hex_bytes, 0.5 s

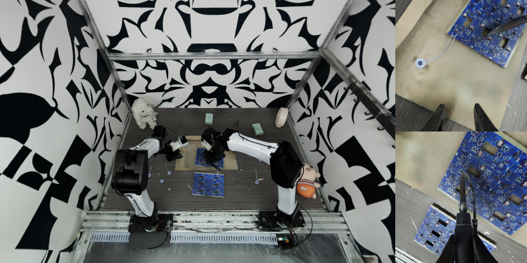R 62 813 409, -24 97 3, 87 21 45, 23. L -105 845 470, 54 81 21, 42 -5 -91, 33. Camera 900, 0 80 60, 100 0 0

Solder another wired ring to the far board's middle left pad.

8117FC7F480180F7FEFFF6D08DA733ADA7D4435A0B
